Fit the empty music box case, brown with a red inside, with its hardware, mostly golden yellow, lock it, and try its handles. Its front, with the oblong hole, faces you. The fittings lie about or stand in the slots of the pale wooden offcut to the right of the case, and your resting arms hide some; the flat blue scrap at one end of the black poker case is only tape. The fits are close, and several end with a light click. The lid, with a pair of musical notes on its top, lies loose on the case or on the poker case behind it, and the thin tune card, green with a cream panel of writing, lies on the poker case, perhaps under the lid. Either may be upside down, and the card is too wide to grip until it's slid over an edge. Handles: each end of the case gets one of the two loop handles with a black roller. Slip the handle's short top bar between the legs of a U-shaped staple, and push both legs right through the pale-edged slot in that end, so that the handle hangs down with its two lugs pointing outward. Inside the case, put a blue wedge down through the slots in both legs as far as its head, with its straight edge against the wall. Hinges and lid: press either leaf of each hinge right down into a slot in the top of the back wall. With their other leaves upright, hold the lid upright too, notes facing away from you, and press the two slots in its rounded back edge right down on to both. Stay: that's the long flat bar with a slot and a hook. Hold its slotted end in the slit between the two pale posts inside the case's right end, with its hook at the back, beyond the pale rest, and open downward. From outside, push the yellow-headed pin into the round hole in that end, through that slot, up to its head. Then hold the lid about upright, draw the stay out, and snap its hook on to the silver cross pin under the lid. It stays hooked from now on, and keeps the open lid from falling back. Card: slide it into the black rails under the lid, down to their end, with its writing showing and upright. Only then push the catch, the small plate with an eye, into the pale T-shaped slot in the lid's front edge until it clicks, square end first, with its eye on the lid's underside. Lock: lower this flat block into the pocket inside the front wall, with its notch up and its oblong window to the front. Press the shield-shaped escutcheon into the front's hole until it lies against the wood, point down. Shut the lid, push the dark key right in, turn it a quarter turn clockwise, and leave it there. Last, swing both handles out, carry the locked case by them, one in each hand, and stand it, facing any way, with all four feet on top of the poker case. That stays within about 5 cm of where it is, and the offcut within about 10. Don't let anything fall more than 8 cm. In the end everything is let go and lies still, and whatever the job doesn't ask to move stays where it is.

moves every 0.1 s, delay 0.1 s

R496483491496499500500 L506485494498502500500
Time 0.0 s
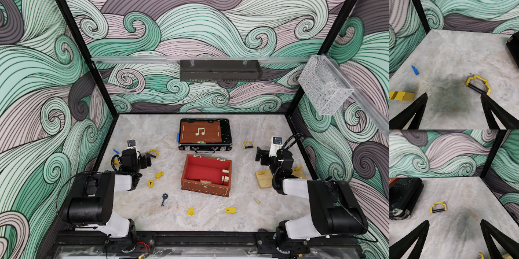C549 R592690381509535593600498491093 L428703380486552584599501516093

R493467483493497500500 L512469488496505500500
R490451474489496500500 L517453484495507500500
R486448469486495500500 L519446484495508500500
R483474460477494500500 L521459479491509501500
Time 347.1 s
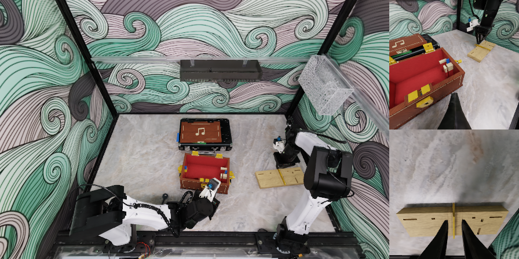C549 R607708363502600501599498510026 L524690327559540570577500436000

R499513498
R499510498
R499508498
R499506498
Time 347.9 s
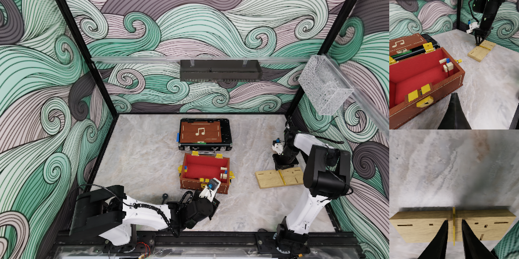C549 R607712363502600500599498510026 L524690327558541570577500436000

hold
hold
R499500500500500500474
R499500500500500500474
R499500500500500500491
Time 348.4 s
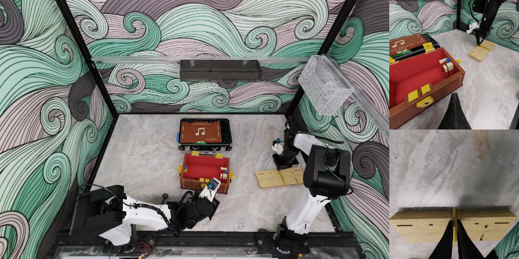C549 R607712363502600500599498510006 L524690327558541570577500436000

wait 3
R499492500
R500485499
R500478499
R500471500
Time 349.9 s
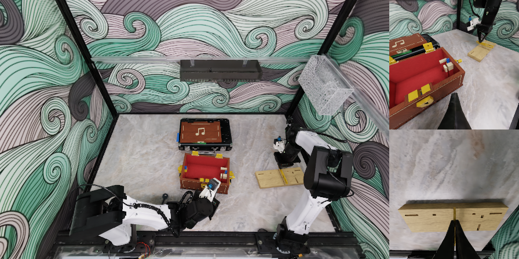C549 R607706362502600499599498510003 L524690327558541570577500436000

R500497501
hold
hold
hold
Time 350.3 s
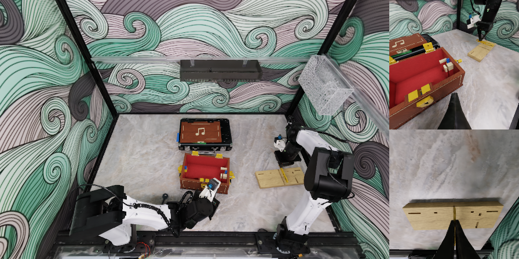C549 R607704363502600500599498510003 L524690327558541570577500436000

R486490500501503500498
R473479500501505501498
R461475499502506501498
R458475498502507501498
R458480495500508501498
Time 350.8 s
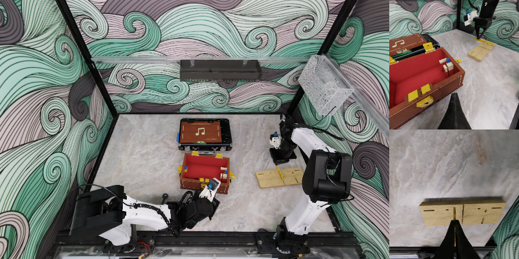C549 R599699364503600502600497509003 L524690327558541570577500436000

R472489495498507501498
R472491496499507501498
R469491496499507501498
R462488496500506501498
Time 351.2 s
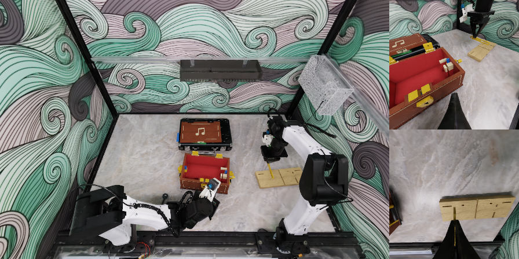C549 R588694363503600501600497504003 L524690327558541570577500436000

R470489498500505501498
R471490497500506501498
R469491497500506501498
R462490497500506501498
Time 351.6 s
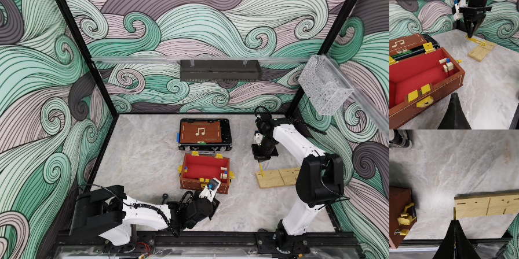C549 R576691363502600502600498502003 L524690327558541570577500436000

R470494498500505501498
R471496498499506501498
R469499497498507501498
R462498498497506500498
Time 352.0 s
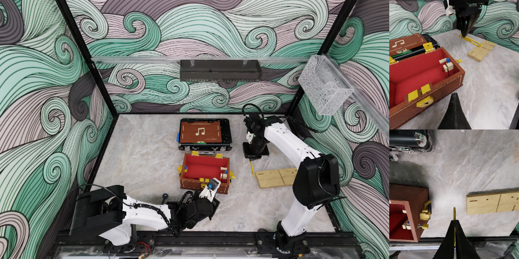C549 R565687362501600504600499499003 L524690327558541570577500436000

R469502499497505500498
R470504498497506500498
R469505497497507500498
R464504499497507500498
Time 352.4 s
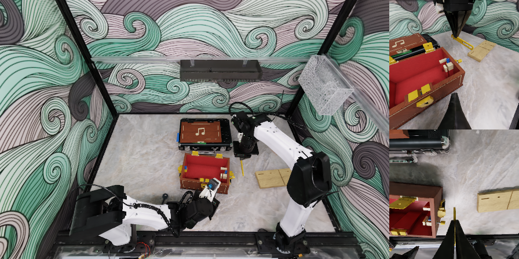C549 R553684362500600505600500496003 L524690327558541570577500436000

R471505499497505499498
R476509499497506499498
R481511499497507499498
R480512500497506499498
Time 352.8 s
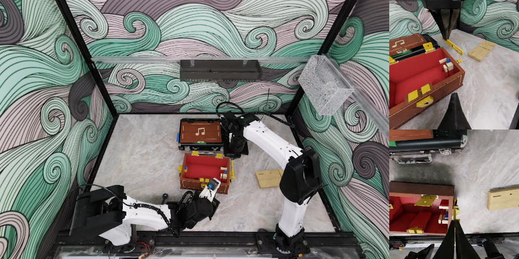C549 R543683361500600504600501493003 L524690327558541570577500436000

R481511500498505499498
R486514500498504499498
R491516500498504499498
R493517501498503500498
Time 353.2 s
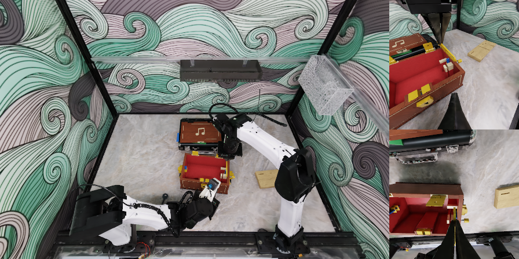C549 R538684361500600504599501489003 L524690327558541570577500436000

R494518502498503500498
R494520501
R495522500
R495524499
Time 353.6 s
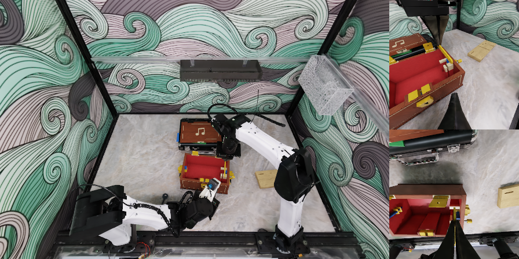C549 R536685361499600504599502487003 L524690327558541570577500436000

R496521500
R498518501
R498516501
R499515501
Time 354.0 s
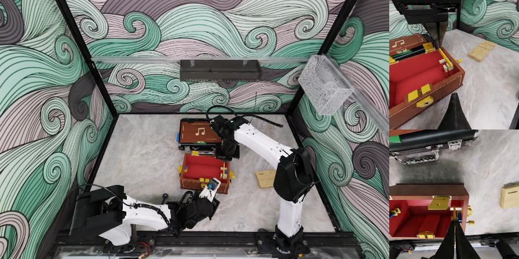C549 R535687360499600504599502486003 L524690327558541570577500436000

R499515500
R500515500
R500513500
R499508500
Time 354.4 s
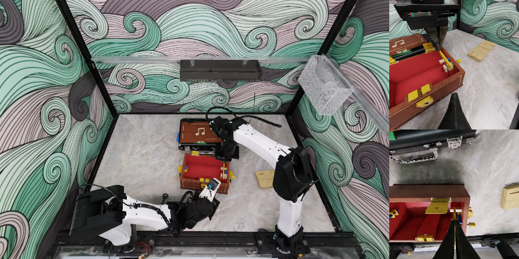C549 R535690360500600503599501486003 L524690327558541570577500436000

R499503501
hold
hold
hold
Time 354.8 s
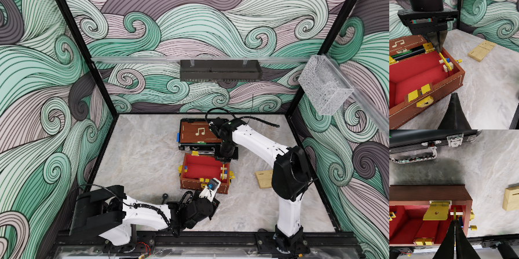C549 R535691361500600502599501486003 L524690327558541570577500436000

hold
R500499498
R499498497
R499500497
R500503497
R501503498
hold
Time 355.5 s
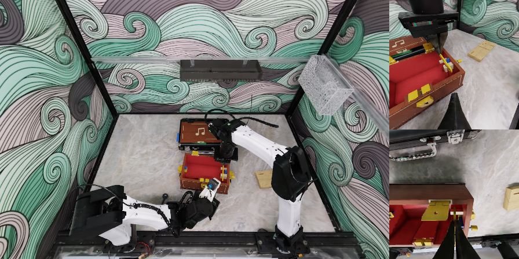C549 R535692359500600501599500487003 L524690327558541570577500436000

R499498502
R499497502
R499497502
R499497502
R499497502
R499497501
R499497501
R499497501
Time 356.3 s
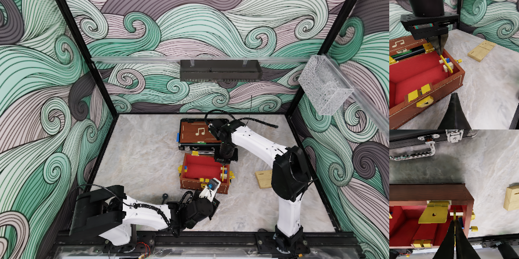C549 R535693360500600501599500486003 L524690327558541570577500436000

R500498500
R500497500
R500498500
R500498500
R500498500
R500498500
R500498500
R500499500
R500500500
R500501500
R500503500
R501504501
R502506501
R502505500
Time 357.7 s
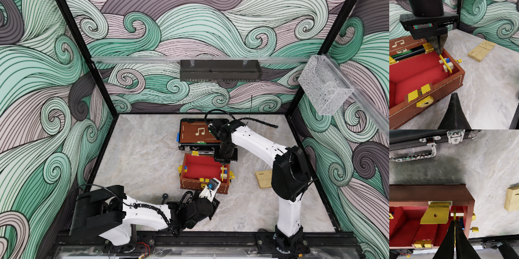C549 R535693360500600502599500486003 L524690327558541570577500436000

R502505500
R502506500
R502506500
R502505499
R503505499
R503506499
R502506499
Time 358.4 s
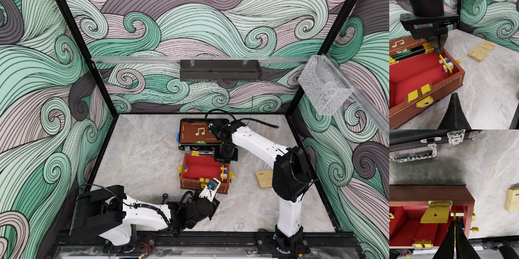C549 R535693360499600503599501486003 L524690327558541570577500436000

R501505499
R501505498
R501505499
R501505499
R501505499
R501505499
R501505499
R501505499
R501505499
R501504499
R501504499
R501504499
R501504500
R501504500
R501503500
R500502499500500500498
R501502499
R502502499
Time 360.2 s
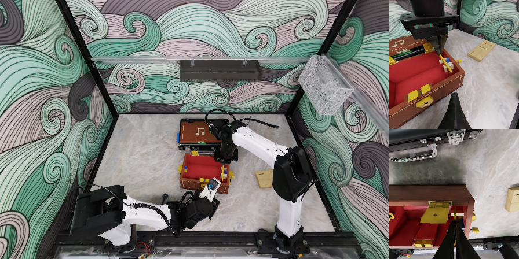C549 R535693360499600503599502486003 L524690327558541570577500436000

R503502499
R502502499
R501503499
R500504498
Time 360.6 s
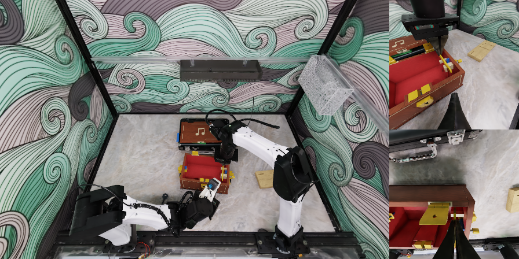C549 R535693360498600503599502486003 L524690327558541570577500436000

R501504498
R502504498
R502503498
R502503498
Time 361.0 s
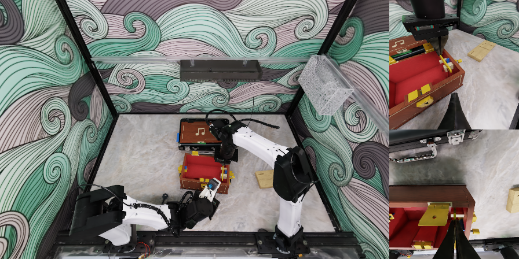C549 R535693360498600503599502486003 L524690327558541570577500436000

R502503498
R502503498
R502503498
R502503498
R502503498
R502503498
R502503498
R502503498
R502503498
R501505498
R501507498500499499498
R501509498
R501511498
R500509499
R500507498
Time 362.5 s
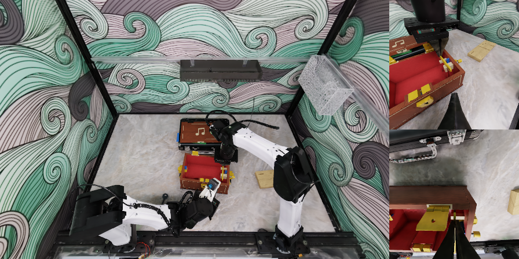C549 R535695360498600504599503486003 L524690327558541570577500436000

R501506498
R501506497
R501506497
R501505497
R501505497
R502505497
R501505497
R501505497
R501505497
R501505497
R501505497
R501505497
R501505497499500497498
R501505497
R501505498
R500505498
R500505498
R500505499
R500505499
R500505499
R500505499
R500505498
R500505499
R500505499
R500505499
R500505498
R500506498
R501507498
R501509498499500497498
R501510497498499497498
R502510497498500497498
R502510496498500497498
R502509496498500497498
R502509496498500497498
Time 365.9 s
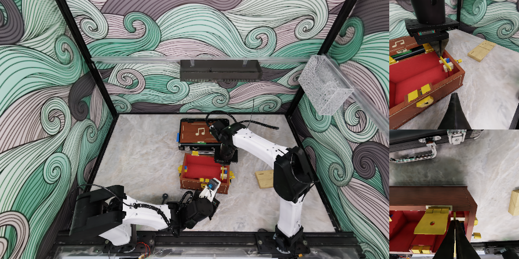C549 R535695360498600504599503486003 L524690327558541570577500436000

R502509496498499497498
R502509496498499497498
R502509497498500497498
R501508497498500497498
R501508497498500497498
R501508497498499497498
R501508497499499497498
R501508497499500497498
R501508497499500497498
R501508497498499497498
R501508497498500497498
R501508497498500497498
R501508497499499497498
R501507497499499497498
R501503499499500498498
R502499499500500499498
R501495499502500499498
R500492499505500499498
R500490499509500498498
R501488499512500497498
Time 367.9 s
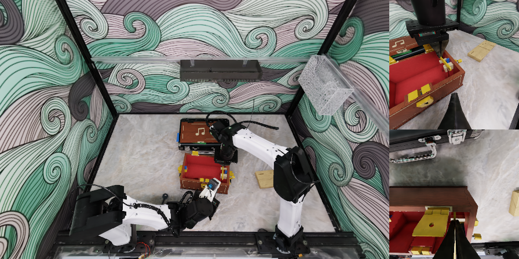C549 R535696360498600506599503486003 L524690327558541570577500436000

R501486499513500497498
R501485499513501497498
R502485499513502497498
R502483499514502497498
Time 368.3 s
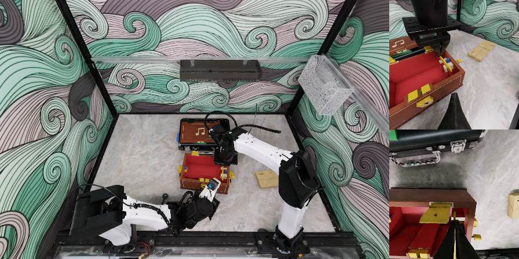C549 R534694360500599517599502488003 L524690327558541570577500436000

R502487499510502498498
R502490499507502499498
R501492501505502500498
R501489503505502501498
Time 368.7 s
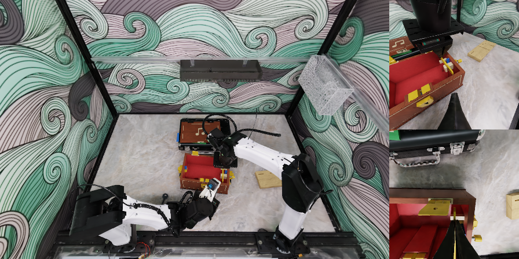C549 R535695359503597523599500489003 L524690327558541570577500436000

R501487504505502501498
R501486504505502501498
R501485504505502501498
R501485504505502501498
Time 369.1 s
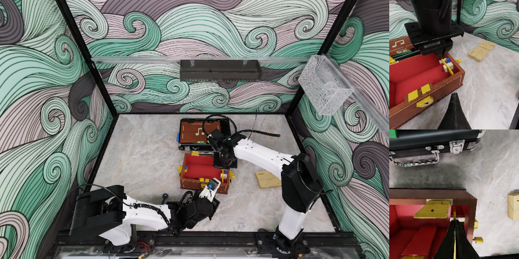C549 R535696359503597523599500488003 L524690327558541570577500436000

R501484504505502501498
R501484504505502501498
R501484504505501501498
R501485503505501501498
R501487503504500501498
R500492502
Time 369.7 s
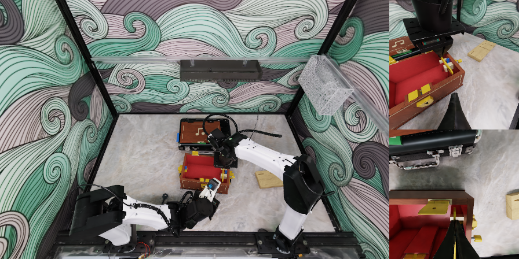C549 R535694359503597526599501487003 L524690327558541570577500436000

R499497501
R498499501
R496499501
R496500501
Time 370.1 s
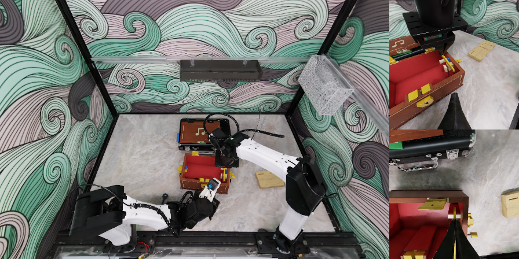C549 R536692359504596527599499487003 L524690327558541570577500436000

R497501500
R497502500
R497502500
R497502500
R498502500
R498501500
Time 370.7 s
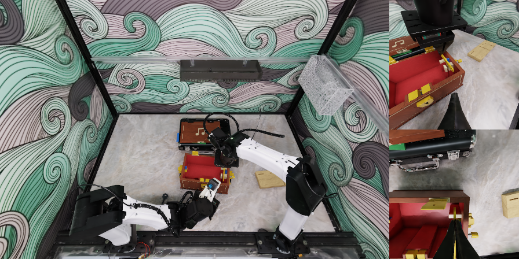C549 R536692359503596527599500487003 L524690327558541570577500436000

R498501501
R499501501
hold
hold
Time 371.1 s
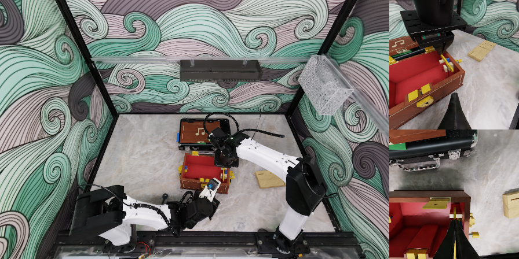C549 R535692359503596527599501487003 L524690327558541570577500436000

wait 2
R499502501
R498503501
R499503501
R499502501
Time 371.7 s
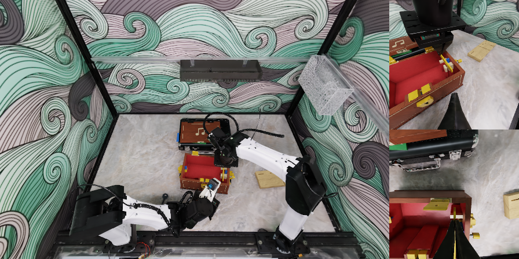C549 R535692360503596527599501487003 L524690327558541570577500436000

hold
hold
R499502500
R499502500
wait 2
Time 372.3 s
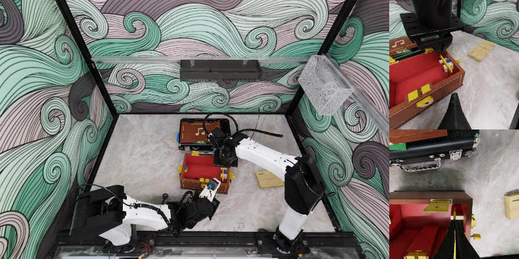C549 R535693360503596527599501487003 L524690327558541570577500436000

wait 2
R500501500
R500503500
R501503500
R501503500
R502503499
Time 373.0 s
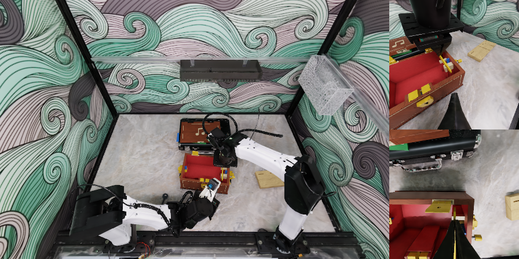C549 R534693360502596527599501487003 L524690327558541570577500436000

R502503499
R502503499
R502503498
R502503499
R502503498
R502503499
R502503499
R502503499
R502503498
R502503498
R502502498
R503501498
R504502498
R505502498499501499498
R505502498
R504503498
R504503498
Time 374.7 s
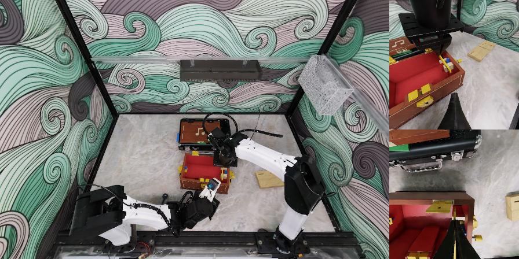C549 R534693360502596528599502487003 L524690327558541570577500436000

R504504498
R504504497
R503503497
R503503497
R504504497
R504504498
R504503498
R503503497
R503503497
R503503497
R503503497
R503503497
R503503497
R503503497
R504503497
R504503497
R505502497
R505502497
R505502497
R505502498
R505502498
R505502498
R505502498
R505502498
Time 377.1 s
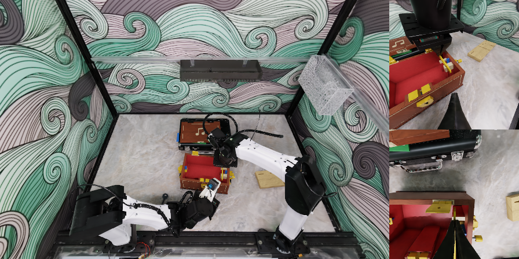C549 R534693360501596528599502487003 L524690327558541570577500436000

R505502498
R505502498
R505502498
R505502497
R505502498
R505502498
R504502498
R504501498
R504500498
R504499498
R504499499500501500498
R504499499
R504499499
R504499499
R504499499
R504499499
R503499498
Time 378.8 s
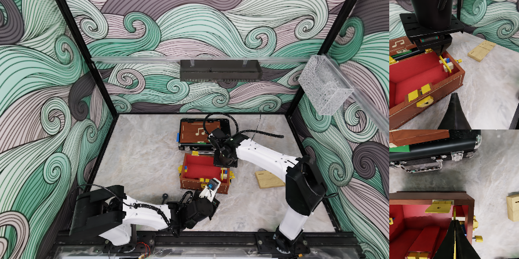C549 R534693360501596528599503487003 L524690327558541570577500436000

R503499498
R503499499
R503499499
R502498499
R502499499
R501498499
R501498499
R499496501
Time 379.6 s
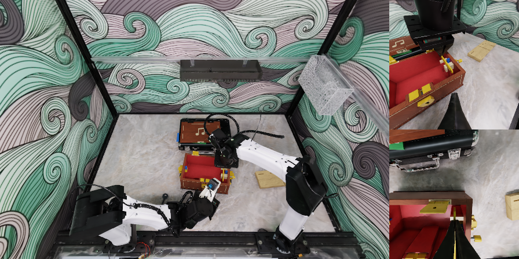C549 R535694360502596527599502486003 L524690327558541570577500436000

R499496501
R498498501
R498500500501499500498
R498502500
R498504500502499499498
R498506500
R498506500
R498506502
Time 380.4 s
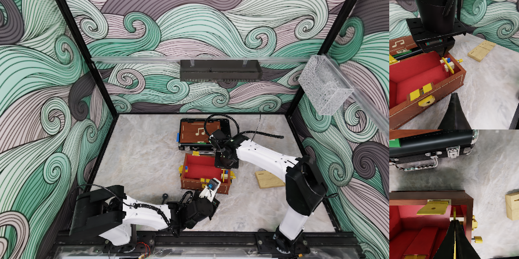C549 R536695359503596527599501486003 L524690327558541570577500436000

R497505503
R497504503
R497502503
R497501503
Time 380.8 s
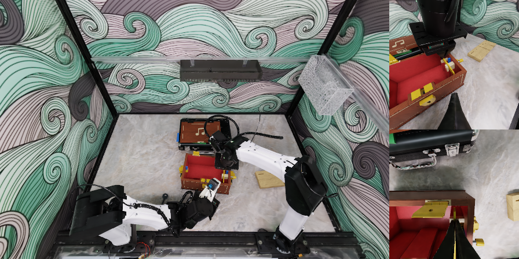C549 R536696359503596527599501486003 L524690327558541570577500436000

R497501503
R497501503
R497501503
R497501503
